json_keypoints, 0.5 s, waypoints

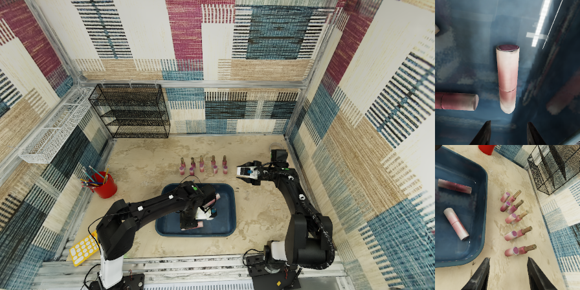R 329 -223 202, 46 77 -44, 83 -20 52, 43. L 187 29 70, -2 19 -98, -100 -2 1, 40. Camera -116 -48 911, 65 -10 -75, -14 -99 2
{"right": {"points": [273.8, -315.1, 254.7, 303.2, -216.8, 185.0, 355.4, -229.2, 218.0]}, "left": {"points": [189.5, 5.5, 188.2, 157.4, 28.0, 70.9, 217.0, 29.4, 70.0]}}

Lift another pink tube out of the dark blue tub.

{"right": {"points": [271.7, -314.3, 257.7, 299.2, -214.2, 189.6, 352.3, -226.9, 222.2]}, "left": {"points": [189.4, 6.4, 191.5, 157.8, 27.8, 74.0, 216.4, 29.6, 73.2]}}
